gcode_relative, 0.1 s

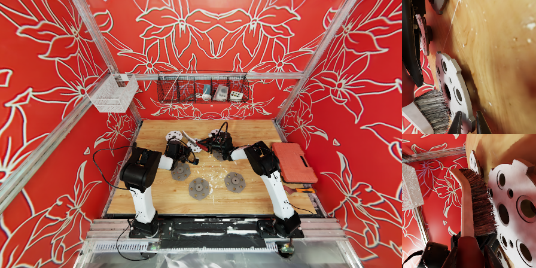R 455 78 77, 23 97 -13, -17 -9 -98, 30. L 432 145 29, 67 -47 -58, -48 33 -82, 13. Camera -60 64 791, 64 1 -76, 0 -100 -1

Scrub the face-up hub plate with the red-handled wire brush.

T1 G91 G1 X-7.9 Y-8.1 Z1.9 A0.0 B-0.2 C-0.1 S0.0
T2 G91 G1 X0.0 Y0.0 Z0.0 A0.0 B0.0 C0.0 S9.4
